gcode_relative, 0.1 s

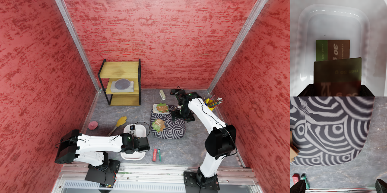R 307 -169 159, -2 -1 -100, 11 -99 1, 86. L 138 125 87, 43 3 -90, 19 -98 5, 55. Camera -118 13 883, 64 10 -76, 14 -99 -1

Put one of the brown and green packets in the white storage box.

T1 G91 G1 X-0.2 Y0.9 Z-0.5 A0.1 B0.0 C-0.9 S87.4
T2 G91 G1 X-0.1 Y-0.1 Z-2.8 A0.0 B0.0 C0.0 S48.2
